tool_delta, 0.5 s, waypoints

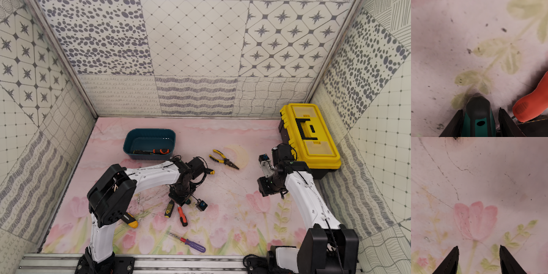R 255 789 376, -6 97 22, 97 0 25, 50. L -82 889 371, -1 100 -1, -60 -2 -80, 43. Camera 902, 1 78 63, 100 -1 0

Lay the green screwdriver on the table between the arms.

R500500500499500501501 L500500503500501500474
